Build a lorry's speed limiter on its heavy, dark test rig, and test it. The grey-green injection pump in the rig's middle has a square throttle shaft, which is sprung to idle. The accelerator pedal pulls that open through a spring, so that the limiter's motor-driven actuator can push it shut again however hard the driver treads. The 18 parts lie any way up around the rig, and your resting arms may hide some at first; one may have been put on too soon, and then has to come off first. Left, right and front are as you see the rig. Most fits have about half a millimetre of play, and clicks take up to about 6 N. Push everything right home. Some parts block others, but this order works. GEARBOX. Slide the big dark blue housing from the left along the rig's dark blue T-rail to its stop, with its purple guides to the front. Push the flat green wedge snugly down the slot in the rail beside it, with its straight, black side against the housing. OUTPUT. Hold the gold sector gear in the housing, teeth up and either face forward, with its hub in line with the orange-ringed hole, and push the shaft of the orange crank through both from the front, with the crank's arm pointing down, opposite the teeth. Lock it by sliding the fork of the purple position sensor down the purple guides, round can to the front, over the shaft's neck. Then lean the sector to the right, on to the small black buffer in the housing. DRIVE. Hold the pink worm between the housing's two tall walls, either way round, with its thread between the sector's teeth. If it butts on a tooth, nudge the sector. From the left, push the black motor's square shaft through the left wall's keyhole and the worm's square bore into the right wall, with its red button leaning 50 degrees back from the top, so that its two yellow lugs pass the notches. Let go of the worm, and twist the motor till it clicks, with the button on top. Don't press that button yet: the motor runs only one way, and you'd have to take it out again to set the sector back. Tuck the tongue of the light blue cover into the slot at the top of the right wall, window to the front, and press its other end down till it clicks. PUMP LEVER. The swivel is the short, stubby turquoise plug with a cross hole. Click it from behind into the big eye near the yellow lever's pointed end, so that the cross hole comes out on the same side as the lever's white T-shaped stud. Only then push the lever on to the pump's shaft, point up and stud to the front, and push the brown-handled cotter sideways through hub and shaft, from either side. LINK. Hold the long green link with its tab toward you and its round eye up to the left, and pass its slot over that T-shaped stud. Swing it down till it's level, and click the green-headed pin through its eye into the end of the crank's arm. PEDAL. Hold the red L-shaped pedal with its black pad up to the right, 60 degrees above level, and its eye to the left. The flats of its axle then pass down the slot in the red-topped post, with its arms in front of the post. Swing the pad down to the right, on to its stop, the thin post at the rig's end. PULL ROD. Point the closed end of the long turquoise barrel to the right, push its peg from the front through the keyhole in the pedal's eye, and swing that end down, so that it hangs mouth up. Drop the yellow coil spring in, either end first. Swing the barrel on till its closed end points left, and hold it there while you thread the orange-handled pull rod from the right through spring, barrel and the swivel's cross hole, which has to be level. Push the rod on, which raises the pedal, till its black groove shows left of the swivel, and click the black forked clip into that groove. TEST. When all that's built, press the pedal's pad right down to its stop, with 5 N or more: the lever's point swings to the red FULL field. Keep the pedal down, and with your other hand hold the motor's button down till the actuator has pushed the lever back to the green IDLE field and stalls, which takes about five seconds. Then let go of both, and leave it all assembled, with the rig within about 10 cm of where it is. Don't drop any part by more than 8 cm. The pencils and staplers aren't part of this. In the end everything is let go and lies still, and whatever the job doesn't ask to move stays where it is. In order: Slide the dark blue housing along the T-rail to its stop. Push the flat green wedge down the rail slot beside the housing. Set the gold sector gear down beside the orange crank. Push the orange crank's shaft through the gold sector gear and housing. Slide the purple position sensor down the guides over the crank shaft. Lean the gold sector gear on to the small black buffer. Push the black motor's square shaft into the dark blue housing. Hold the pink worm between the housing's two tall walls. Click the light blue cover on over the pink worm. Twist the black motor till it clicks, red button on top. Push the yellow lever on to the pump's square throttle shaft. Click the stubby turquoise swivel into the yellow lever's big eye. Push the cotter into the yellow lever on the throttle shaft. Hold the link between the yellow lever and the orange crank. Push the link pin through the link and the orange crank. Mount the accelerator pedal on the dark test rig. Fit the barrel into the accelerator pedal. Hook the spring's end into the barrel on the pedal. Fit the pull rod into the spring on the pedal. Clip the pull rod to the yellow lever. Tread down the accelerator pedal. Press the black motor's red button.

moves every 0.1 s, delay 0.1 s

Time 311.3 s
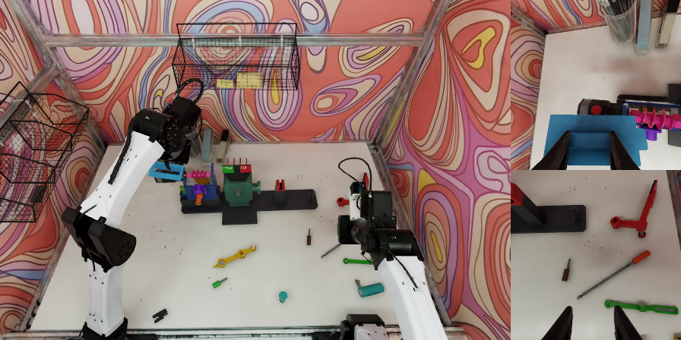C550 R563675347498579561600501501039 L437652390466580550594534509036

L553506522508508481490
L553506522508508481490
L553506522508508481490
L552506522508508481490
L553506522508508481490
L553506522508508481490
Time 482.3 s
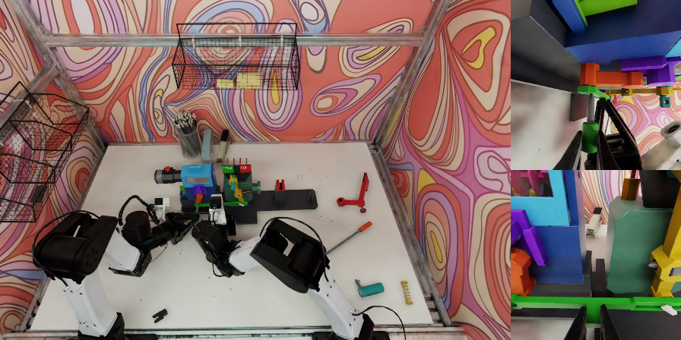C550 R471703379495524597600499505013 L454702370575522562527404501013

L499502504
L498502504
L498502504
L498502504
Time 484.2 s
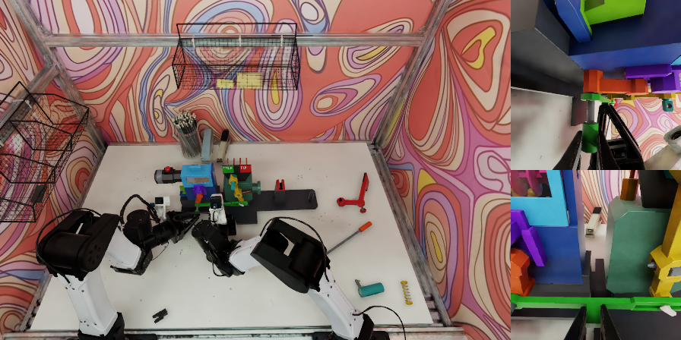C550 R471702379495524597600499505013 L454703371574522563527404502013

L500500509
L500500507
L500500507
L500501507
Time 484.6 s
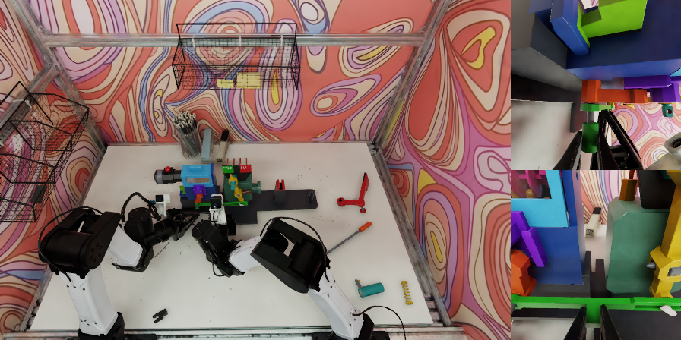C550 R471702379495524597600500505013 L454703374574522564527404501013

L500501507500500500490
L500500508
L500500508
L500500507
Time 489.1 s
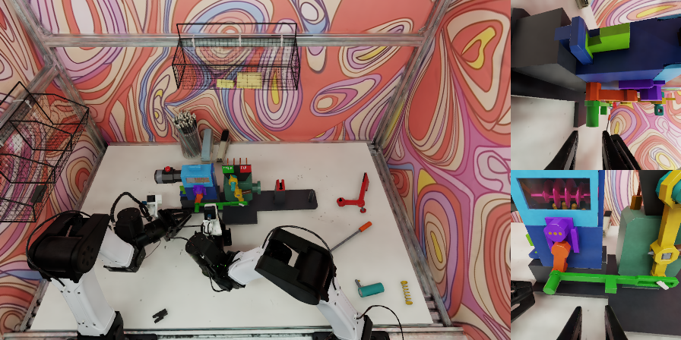C550 R467698368489523597599501511021 L448701372574522564527404501022

R513506505499506498500 L500499497
R510505505499504499500
R506503504
R502502502
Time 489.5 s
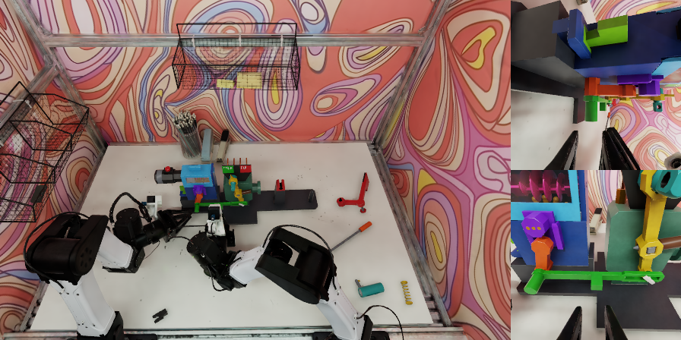C550 R471699369495523597600500505021 L448701371575522563527404501022

hold
R498501500
R498501500
R498501500
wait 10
R495489504501500503500 L490516483491501514500
R492478509502501506500 L480533465481503527500
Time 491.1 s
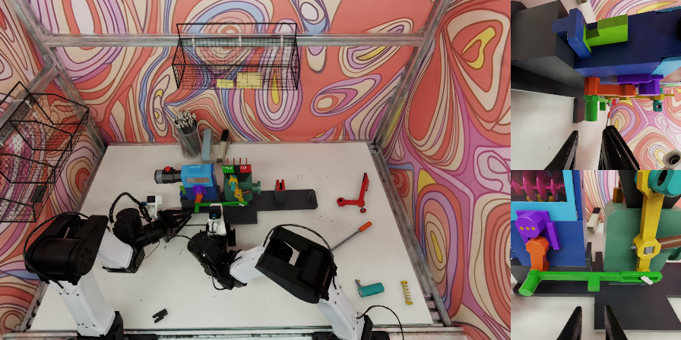C550 R471700369496524597600500504021 L448701371575523563528404502022

R488457515504502511500 L467522453482504539500
R486442519506503515500 L460516446483506547500
R487428519507503518500 L454504447487506553500
R489417517508503521500 L448491448491507558500
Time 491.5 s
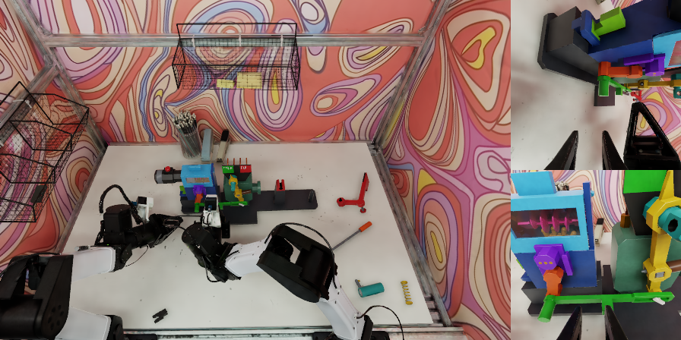C550 R467693373495521598600506504021 L441699363567544561551414506022

R494410515509503522500 L444481450493507561500
R497409513509503522500 L442480451493507561500
R503411511508503521500 L446484455491505556500
R506412510508503520500 L450486458491503552500
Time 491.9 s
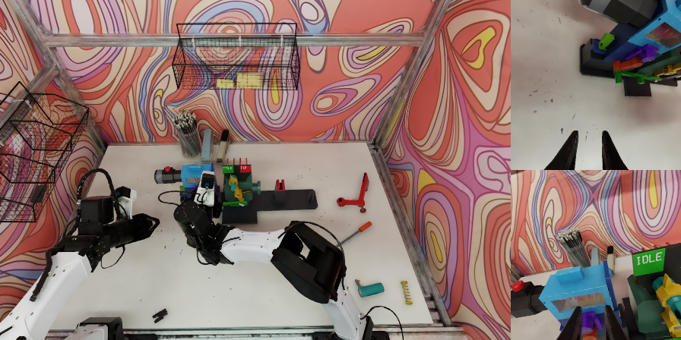C550 R462666379495510599596528502021 L425684353533570563591458499022

R512411507508502520500 L466482469496503540500
R516409505509502521500 L479476480501504529500
R521408502509502521500 L487483489500502518500
R523407499509502521500 L490492495499501511500
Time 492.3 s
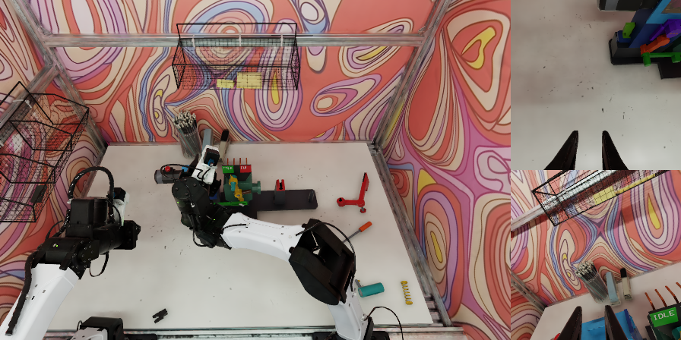C550 R463641382496501600589546503021 L417677345509577563600493494022

R528408496509502520500 L493498498498500506500
R532409494509502520500 L496500499498499504500
R539415494508503517500 L497499500498499503500
R544419495507503515500 L498498501
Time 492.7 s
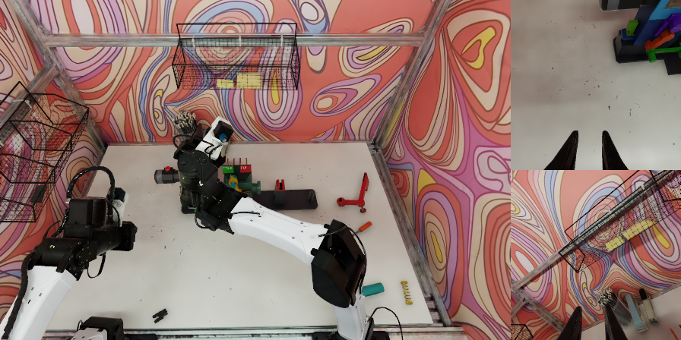C550 R469615383499491600578563506021 L416676344505578562600499493022

R553436505505506507500 L499498501
R559450514502508500500 L500497501
R567470525498511492500
R570483532495513485500
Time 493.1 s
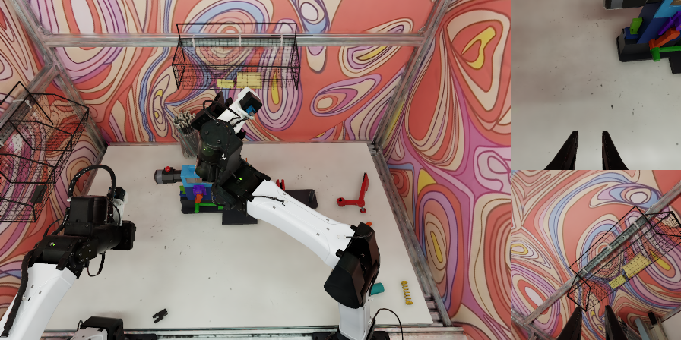C550 R485596387509486599572569503021 L415675344503579561600501494022

R573491532492514482505
R574493529491514481505
R576492522490513482506
R578490516490512483500
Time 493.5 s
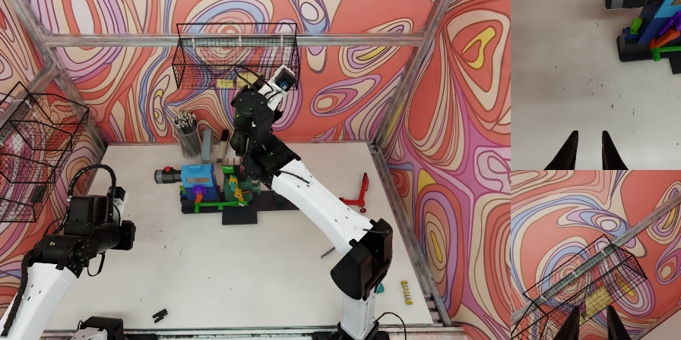C550 R509597401526491596581557483026 L415675344503579561600501494022

R580488509490512484500
R581487504489512485500
R581488499488512486500
R580490495487512486500
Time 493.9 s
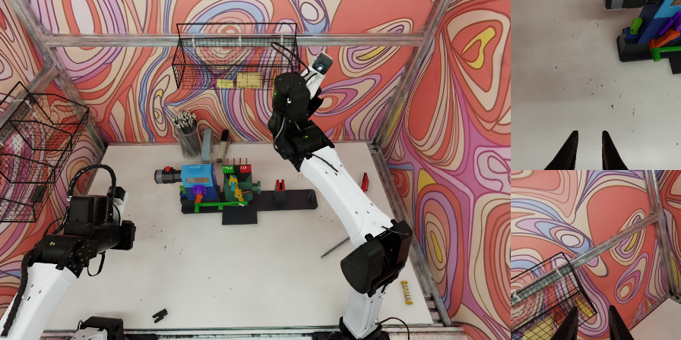C550 R536597408541498591584540463028 L415675344503579561600501494022

R580493489486512487512
R579495485486512488512
R577494479485512489506
R576493475485512490500
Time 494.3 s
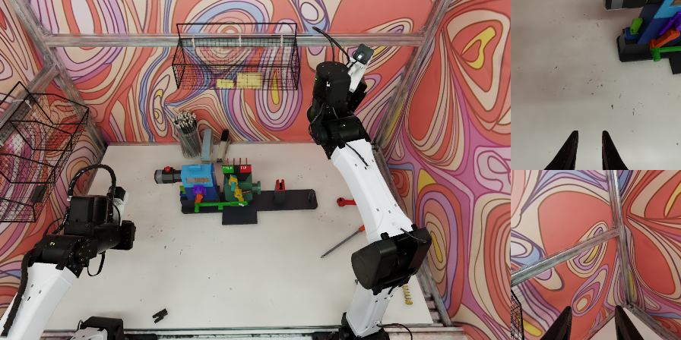C550 R564599408556505583580523444040 L415675344503579561600501494022

R573494469485512491500
R571496465484511492500
R559504470483508494500
R548511477482504497500
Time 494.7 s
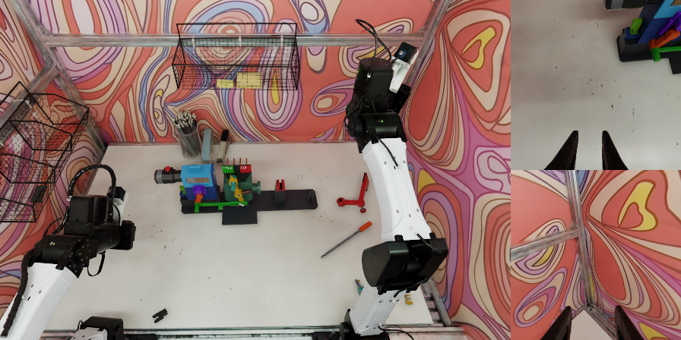C550 R590600402569513571571506430040 L415675344503579561600501494022

R526530494479498500500
R511547509476493503500
R498567522472490507500
R494583528469489509500
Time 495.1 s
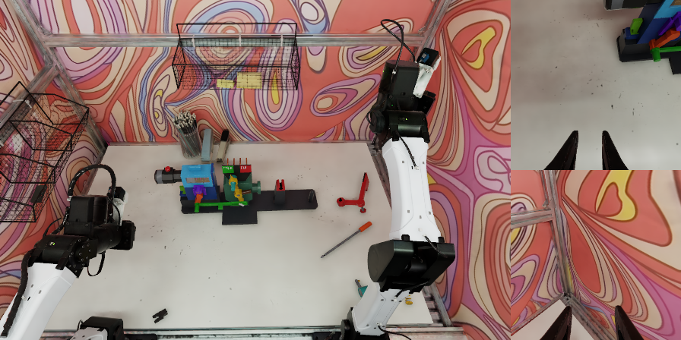C550 R601605398572523566569494428040 L415675344503579561600501494022

R492589524468489511500
R493587515469491512500
R492579506471492514500
R491576501472493515500
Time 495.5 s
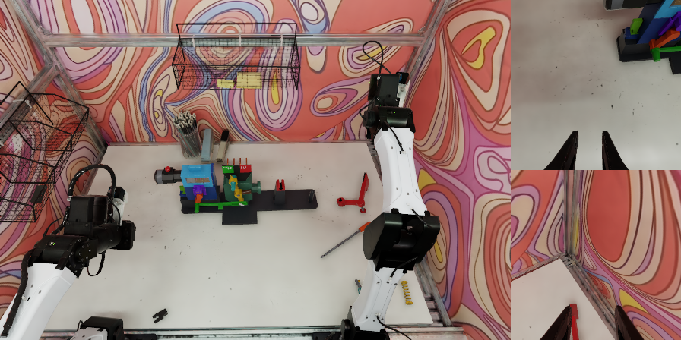C550 R599636408560554559578477442040 L415675344503579561600501494022

R490576494472495516500
R489577489471496517500
R487576482471498518500
R487574478471499518500
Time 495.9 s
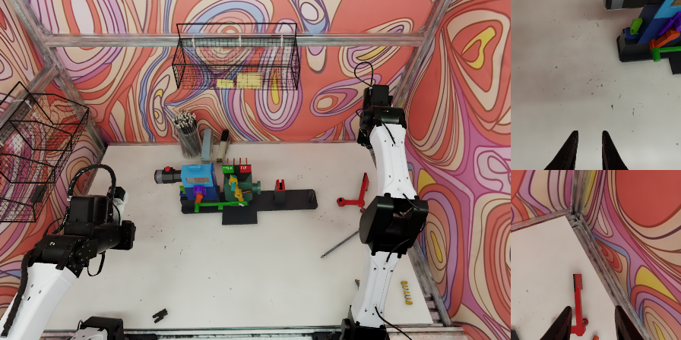C550 R596660409547577543585474454040 L415675344503579561600501494022

R485569472471500519500
R485565469471501519500
R485559466472503519500
R484555463472504519500
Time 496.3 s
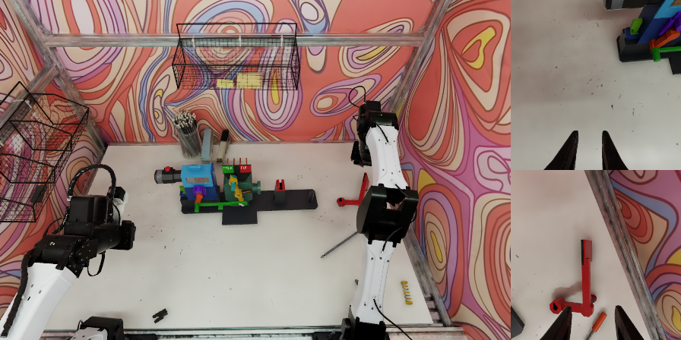C550 R593681403532593518590477463040 L415675344503579561600501494022

R488544469477504515500
R492535476482504511500
R495520484488503506500
R497508489493502504500
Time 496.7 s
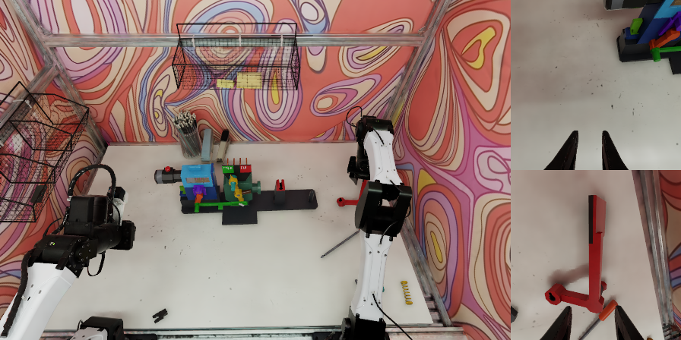C550 R591695397520598499592481465040 L415675344503579561600501494022

R498502490495502502500
R498500491496502502500
R499501491496502501500
R499501492497502501500
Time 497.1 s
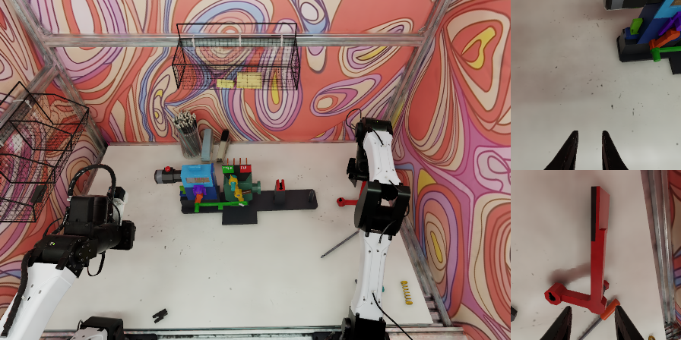C550 R590697396518598496592482465040 L415675344503579561600501494022

R500502493497501501500
R500502495
R500502495
R500502497
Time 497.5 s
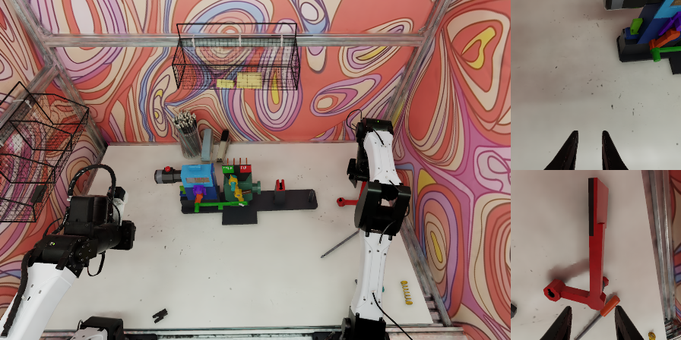C550 R590696395517598494591482464040 L415675344503579561600501494022

R499502498
hold
hold
hold
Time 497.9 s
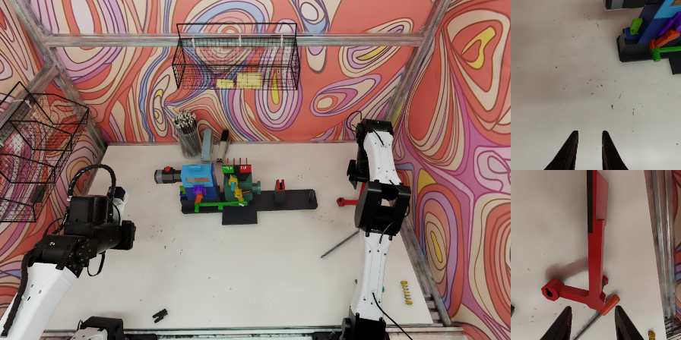C550 R590697394517598492591481464040 L415675344503579561600501494022

R500498501
R500498501
R500498502
R500498501
R500497502
R500498502
R500498502
R500498501
R500498502
R500498501
R500498501
R500498501
R502502503
R504507506502500499500
R505512506
R506518504
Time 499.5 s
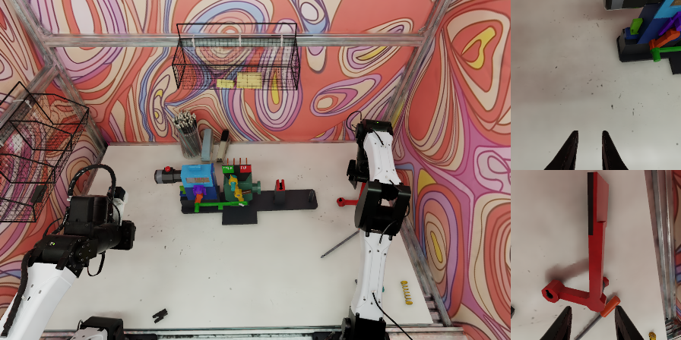C550 R590698395517598494591482464040 L415675344503579561600501494022

R506519500
R507515500500500499500
R506509500
R506504501
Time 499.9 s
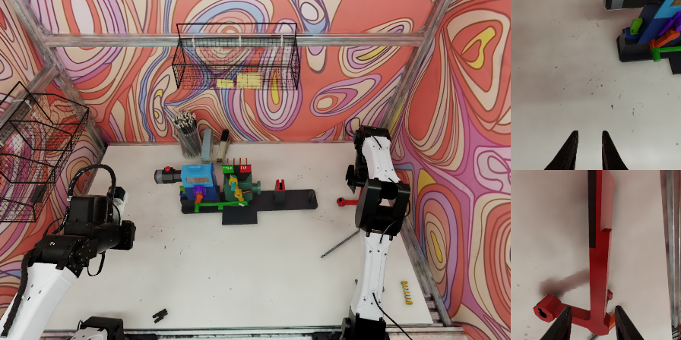C550 R591704395517598492591481464040 L415675344503579561600501494022

R505504499
R505502499
R505501498501499499500
R505500498
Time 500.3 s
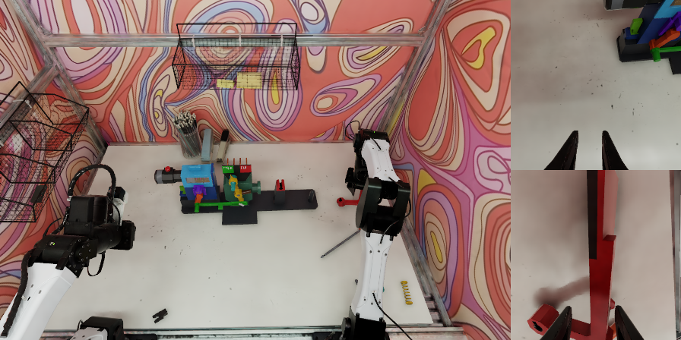C550 R591708395517598492591481463040 L415675344503579561600501494022

R505500498500499499489
R504499496500499500489
R504498497500499500494
R503497496
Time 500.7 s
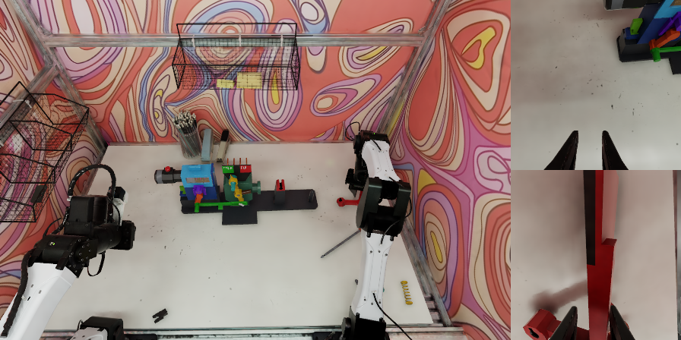C550 R592710395517598492591481463030 L415675344503579561600501494022

R503496497
R502496497
R502496497
R502495497
R502495498
